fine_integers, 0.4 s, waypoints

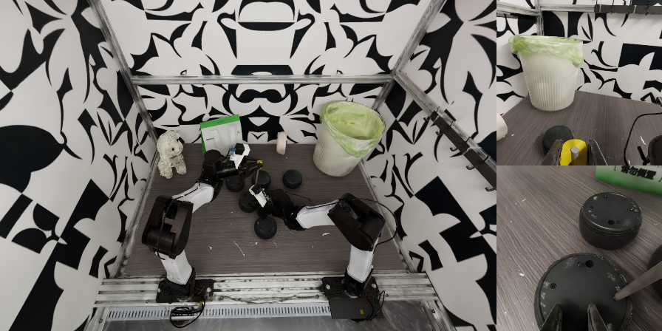R 335 49 57, 54 67 -51, 78 -62 0, 22. L 388 32 267, 24 -97 1, -97 -23 5, 22. Camera -129 98 898, 63 -3 -78, -2 -100 2
33458,4895,5674,-21745,-10464,-12359,2169,38764,3243,26703,13890,-10428,13551,2220

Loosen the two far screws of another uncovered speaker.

32501,4335,4431,-22085,-10797,-11631,2158,38220,3420,26661,13885,-10643,13570,0
